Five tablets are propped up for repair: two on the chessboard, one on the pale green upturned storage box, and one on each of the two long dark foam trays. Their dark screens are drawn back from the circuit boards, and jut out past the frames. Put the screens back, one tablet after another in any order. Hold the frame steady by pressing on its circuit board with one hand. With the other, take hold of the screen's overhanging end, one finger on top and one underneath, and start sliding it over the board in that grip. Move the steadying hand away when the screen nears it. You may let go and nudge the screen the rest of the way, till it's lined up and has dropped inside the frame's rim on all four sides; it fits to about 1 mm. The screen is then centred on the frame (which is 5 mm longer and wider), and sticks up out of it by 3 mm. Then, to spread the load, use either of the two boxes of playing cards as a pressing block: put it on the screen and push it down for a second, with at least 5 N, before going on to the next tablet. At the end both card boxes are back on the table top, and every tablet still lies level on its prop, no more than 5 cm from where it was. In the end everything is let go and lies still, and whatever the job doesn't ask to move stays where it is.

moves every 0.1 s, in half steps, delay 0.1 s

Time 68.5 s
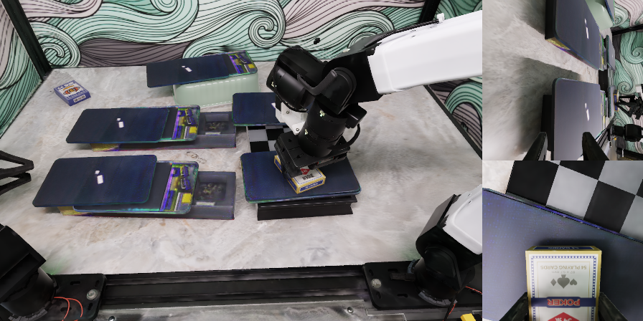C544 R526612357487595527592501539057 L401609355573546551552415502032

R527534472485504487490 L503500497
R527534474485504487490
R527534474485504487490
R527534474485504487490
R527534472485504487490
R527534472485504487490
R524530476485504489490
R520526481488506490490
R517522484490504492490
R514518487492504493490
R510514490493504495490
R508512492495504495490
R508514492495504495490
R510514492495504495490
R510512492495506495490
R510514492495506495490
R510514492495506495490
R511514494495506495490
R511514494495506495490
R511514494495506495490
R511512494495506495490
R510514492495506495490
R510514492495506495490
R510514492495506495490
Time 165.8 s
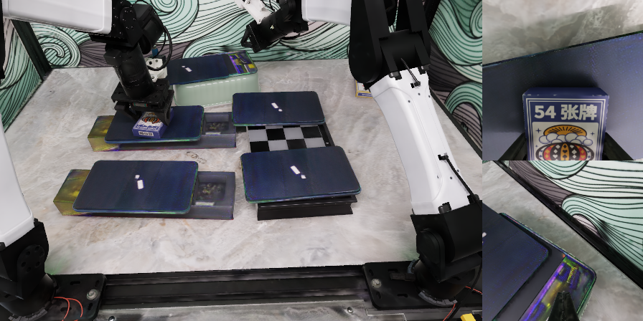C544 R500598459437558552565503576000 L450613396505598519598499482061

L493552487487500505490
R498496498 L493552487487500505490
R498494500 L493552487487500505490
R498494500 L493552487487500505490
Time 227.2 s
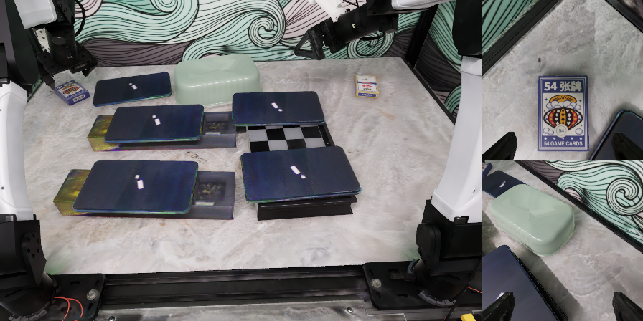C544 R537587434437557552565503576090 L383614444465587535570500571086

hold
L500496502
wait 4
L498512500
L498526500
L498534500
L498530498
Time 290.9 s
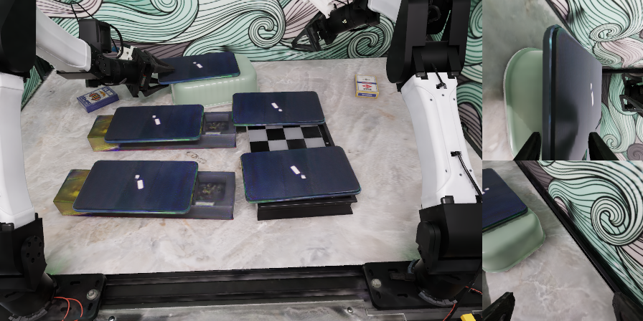C544 R538596465427553544548495587090 L452610440573541555543410508044

L431502511498486498500
L432504509498486498500
L454504504498490498500
L471504500498494498500
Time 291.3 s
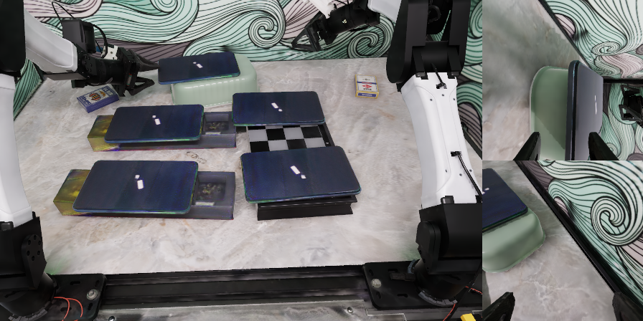C544 R538596465427553544548495587090 L442610443569540560543410511044

L487504499
L495504497
L495504497498498498460
L495504497498498498460
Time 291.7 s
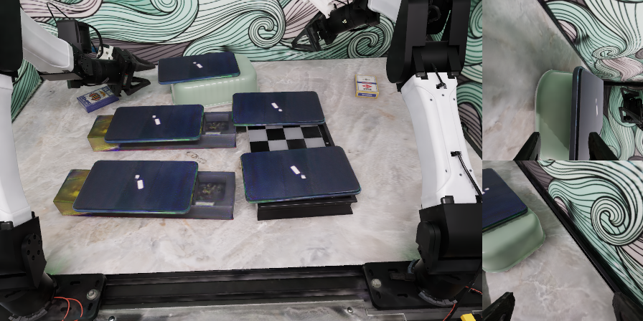C544 R538596465427553544548495587090 L440610443568540561543410512034

L495504497498498498477
L495504497
L495504497
L495504497
L509502496498502498500
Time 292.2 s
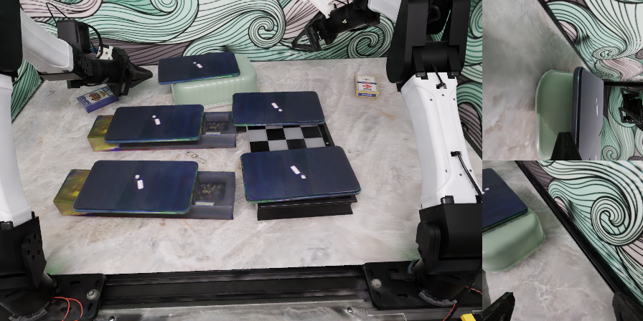C544 R538596465427553544548495587090 L440610443568540561542410512000

L525500494500504500500
L535500492500508500500
L541500491500508500500
L547498492500510500500
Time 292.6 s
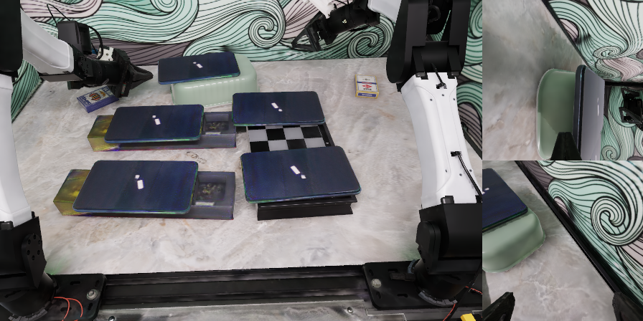C544 R538596465427553544548495587090 L441611442569541560542410513000

L547498492500510500500
L534498495500506500500
L531498493500506500500
L531498493500506500500
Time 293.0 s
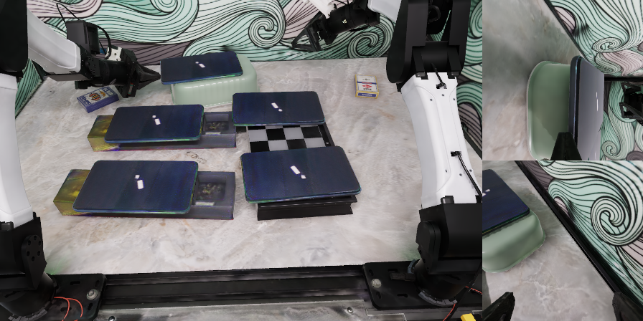C544 R538596465427553544548495587090 L445611442570541558542410511000

L533498493500506500500
L531498493500506500500
L531498493500506500500
L531496493500506500500
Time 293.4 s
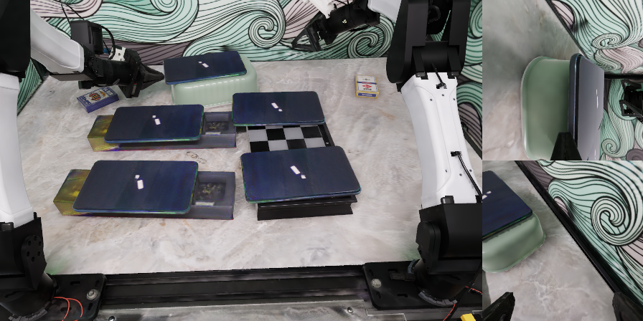C544 R538596465427553544548495587090 L448611441572541557543410511000

L531496493500506500500
L527496494
L521498495
L516498497
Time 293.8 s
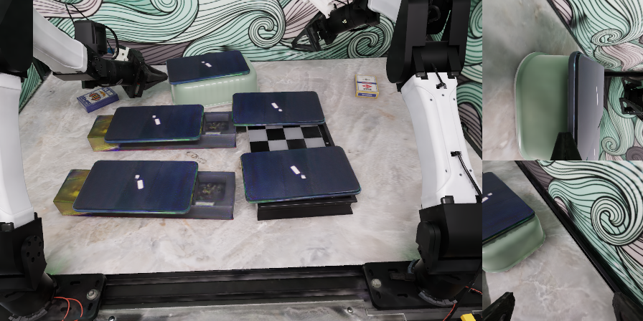C544 R538596465427553544548495587090 L450611441572541556543410510000

L514496497
L514498497
L514498497
L514498497
L510498498
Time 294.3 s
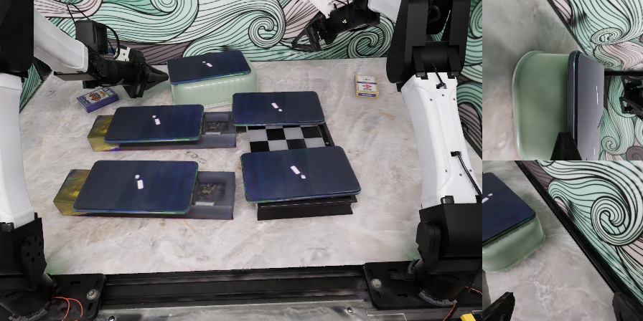C544 R538596465427553544548495587090 L451611440573541555543410510000

L506498499
hold
hold
hold
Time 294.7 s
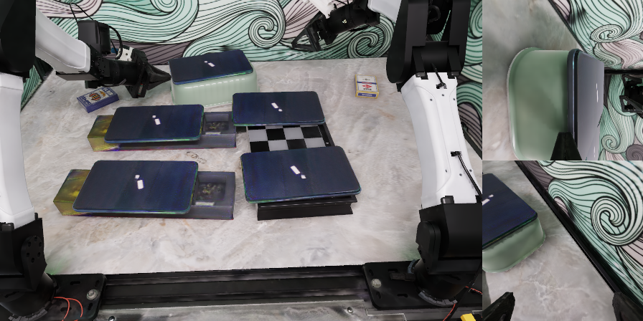C544 R538596465427553544548495587090 L452611440573541555543410510000

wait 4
L480496504502498500500
L462496506502494500500
L440482517502490498500
L422470525502488498500
L420462530503488497500
L410436540505488497500
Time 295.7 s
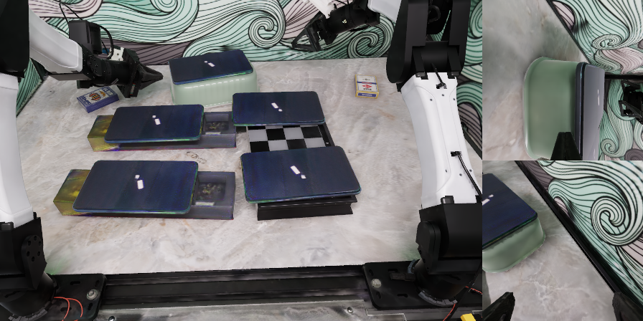C544 R538596465427553544548495587090 L445610442571541558542410512000

L405420543505488497500
L394408541505486497540
L387408535503484497540
L392422521501486496540
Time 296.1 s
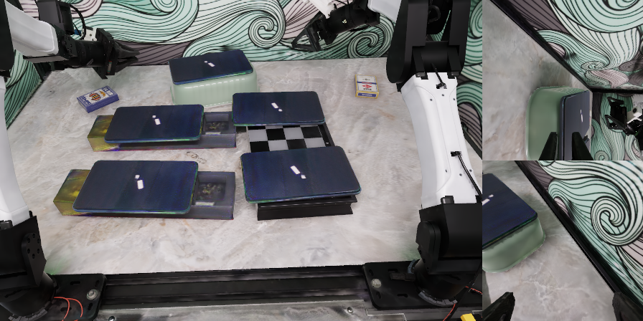C544 R538596465427553544548495587090 L430598449566537565540409511027

L402430511499488496540
L431454503499492496540
L456474497497496497525
L474486495497498497509
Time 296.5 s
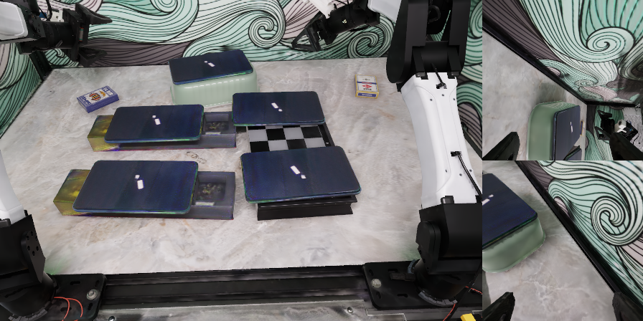C544 R538596465427553544548495587090 L414589452561535571538408513085

L479484496
L477480499
L478476501
L476478501
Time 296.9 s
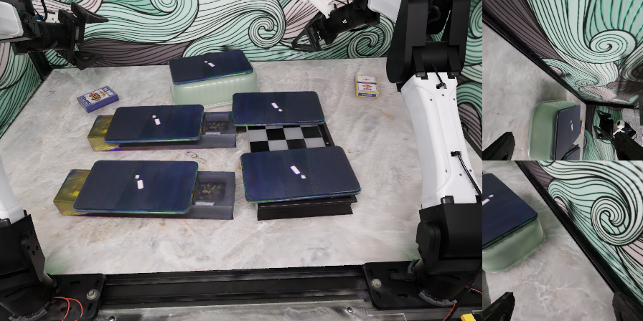C544 R538596465427553544548495587090 L413589451561536571536408515090

L480482502
L486488501
L490490502
L490490502
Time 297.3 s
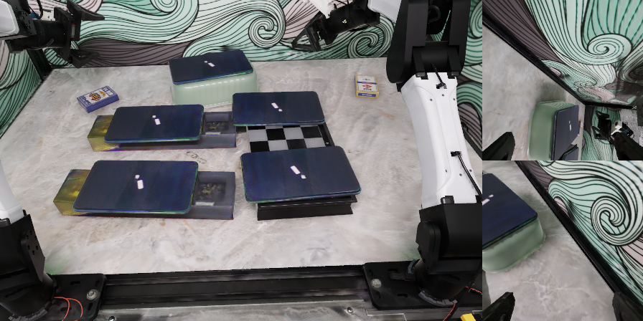C544 R538596465427553544548495587090 L411588451561535571536408515091

L490490502
L490492502
L492498502
L496502501
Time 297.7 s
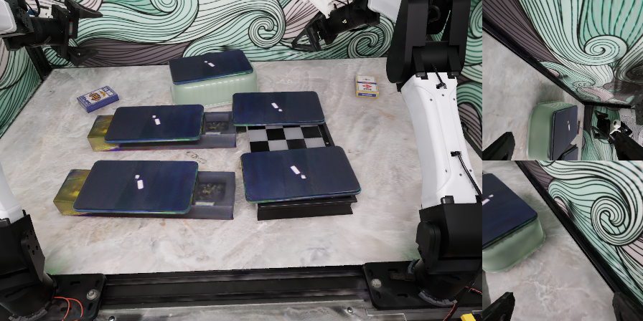C544 R538596465427553544548495587090 L410586452561535571536408514091

L500504500
L500506500
hold
hold
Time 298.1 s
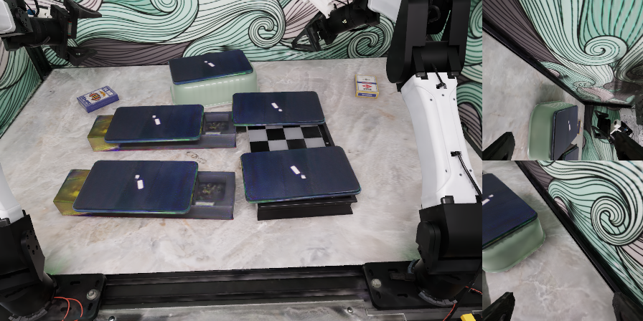C544 R538596465427553544548495587090 L410586452561535571536408514091

hold
hold
hold
hold
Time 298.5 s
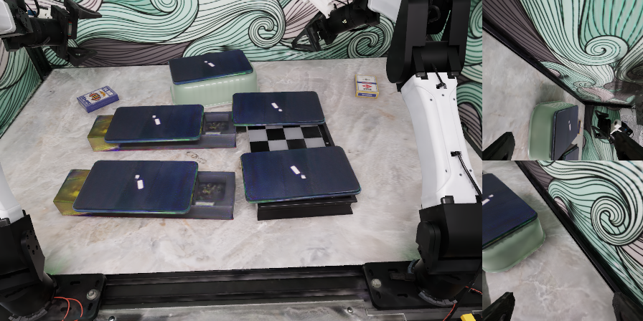C544 R538596465427553544548495587090 L410586452561535571536408514091

hold
hold
hold
hold
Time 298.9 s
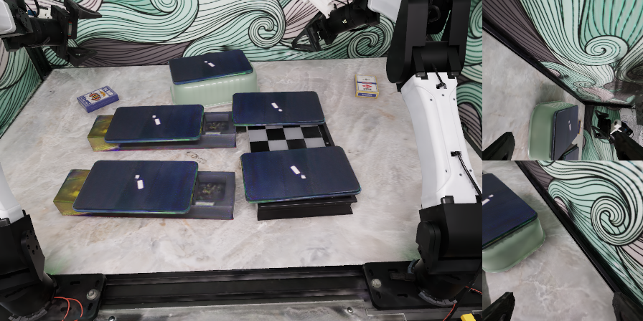C544 R538596465427553544548495587090 L410586452561535571536408514091

hold
hold
hold
hold
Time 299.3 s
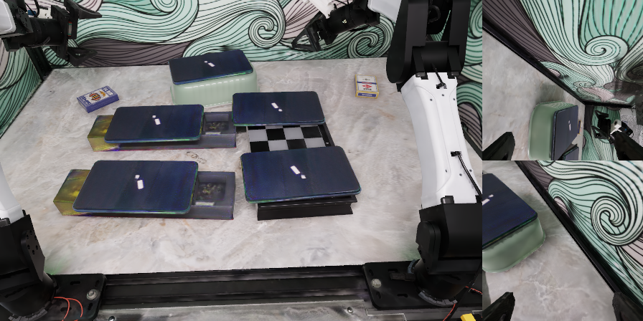C544 R538596465427553544548495587090 L410586452561535571536408514091

done
